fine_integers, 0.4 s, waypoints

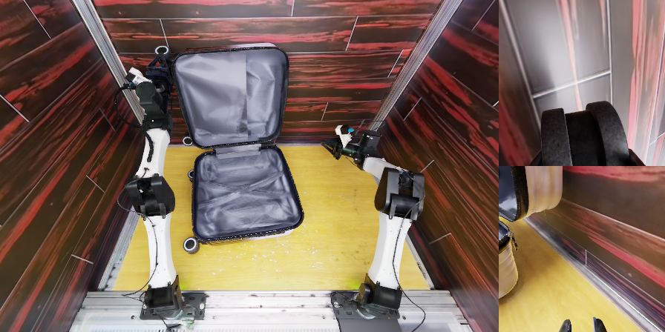R 610 -292 153, 60 78 -17, 79 -62 -2, 16. L 675 359 493, 87 -3 49, -49 -8 87, 54. Camera -46 58 797, 63 0 -78, 0 -100 -1
61040,-29162,15299,-18442,-8825,-15371,1647,67537,35909,49290,8871,7782,14605,5378

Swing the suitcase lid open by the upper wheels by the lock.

61046,-29163,15322,-18434,-8836,-15388,1542,67749,35715,48903,9058,7879,14490,8276
